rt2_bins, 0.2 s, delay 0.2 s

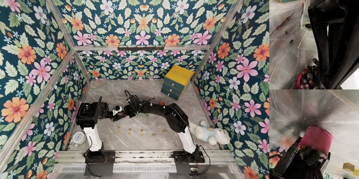R 304 154 59, 6 65 -76, -83 -39 -40, 3. L 317 167 28, 20 -92 -35, -98 -21 1, 45. Camera -113 62 906, 63 0 -78, 0 -100 -1

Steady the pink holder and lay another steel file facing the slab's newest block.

0 128 128 128 128 128 128 255 128 128 128 128 128 128 148
